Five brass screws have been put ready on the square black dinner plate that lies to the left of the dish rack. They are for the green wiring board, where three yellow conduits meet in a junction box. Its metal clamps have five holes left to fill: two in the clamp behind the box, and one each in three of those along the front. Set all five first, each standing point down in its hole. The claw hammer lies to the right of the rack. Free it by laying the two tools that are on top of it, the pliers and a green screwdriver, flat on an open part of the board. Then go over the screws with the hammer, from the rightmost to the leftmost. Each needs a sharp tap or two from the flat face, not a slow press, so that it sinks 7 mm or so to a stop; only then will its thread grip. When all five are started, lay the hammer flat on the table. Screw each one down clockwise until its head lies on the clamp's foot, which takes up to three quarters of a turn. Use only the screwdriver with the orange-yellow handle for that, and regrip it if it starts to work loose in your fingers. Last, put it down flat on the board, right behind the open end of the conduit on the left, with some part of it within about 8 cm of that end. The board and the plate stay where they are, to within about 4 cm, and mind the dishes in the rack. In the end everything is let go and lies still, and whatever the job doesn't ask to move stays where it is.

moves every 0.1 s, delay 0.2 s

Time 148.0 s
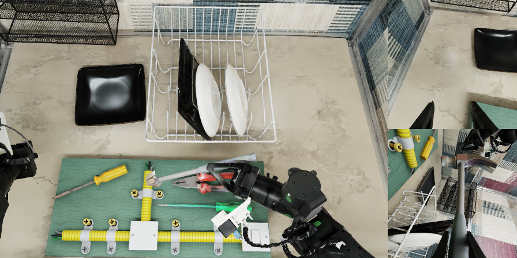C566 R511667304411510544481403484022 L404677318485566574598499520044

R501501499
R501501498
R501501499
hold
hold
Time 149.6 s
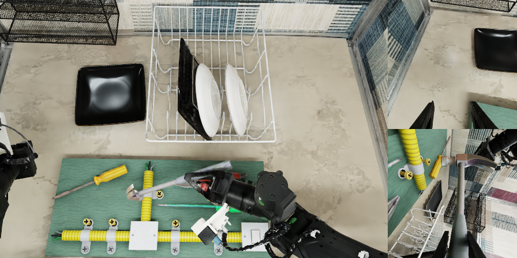C566 R497675301410518538476403490022 L404677318485566574598499520044

R497476510503504507490
R497480509502503506490
R497480507502502506490
R497482506502502505490
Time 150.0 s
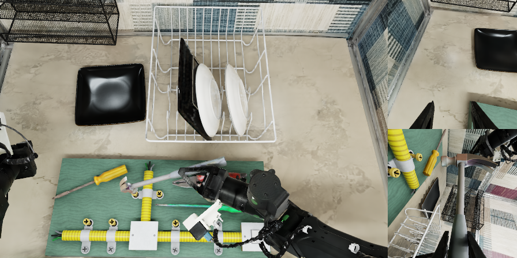C566 R496673303411515542478403489022 L404677318485566574598499520044

R498488504501501504490
R499495502
hold
R500502500
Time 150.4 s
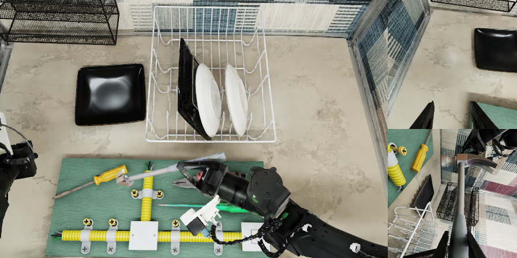C566 R495668305411510544483402487022 L404677318485566574598499520044

R500503500
R500503500
R499503500
R499503499
R499502499
hold
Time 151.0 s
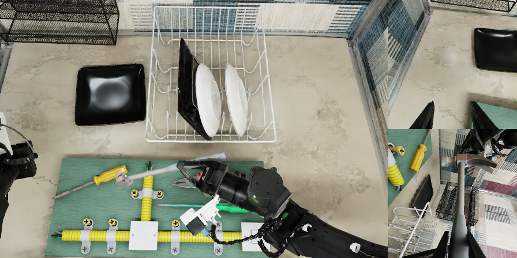C566 R495668305411510544483402488022 L404677318485566574598499520044

hold
R496566500486500487490
R491631500471500474490
R497558498487500489490
R509452490509500510490
